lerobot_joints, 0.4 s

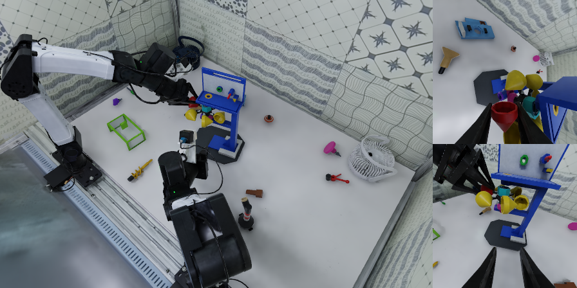R joints 63 79 22 38 39 3, 253 -38 152, 89 39 -25, 43 -90 13, 34. L joints -30 83 62 -21 5 -48, 365 93 186, 58 -43 -69, 11 -80 59, 38. Camera -112 -423 856, 46 40 -79, 66 -75 0
{"right_j1.pos": 62.7, "right_j2.pos": 78.8, "right_j3.pos": 22.3, "right_j4.pos": 38.5, "right_j5.pos": 38.8, "right_j6.pos": 2.9, "right_grip.pos": 39, "left_j1.pos": -29.9, "left_j2.pos": 83.4, "left_j3.pos": 61.7, "left_j4.pos": -21.3, "left_j5.pos": 5.1, "left_j6.pos": -47.8, "left_grip.pos": 42}

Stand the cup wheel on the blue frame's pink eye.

{"right_j1.pos": 62.7, "right_j2.pos": 78.8, "right_j3.pos": 22.3, "right_j4.pos": 38.5, "right_j5.pos": 38.8, "right_j6.pos": 2.9, "right_grip.pos": 40, "left_j1.pos": -28.5, "left_j2.pos": 85.1, "left_j3.pos": 63.2, "left_j4.pos": -20.7, "left_j5.pos": 7.1, "left_j6.pos": -46.6, "left_grip.pos": 0}
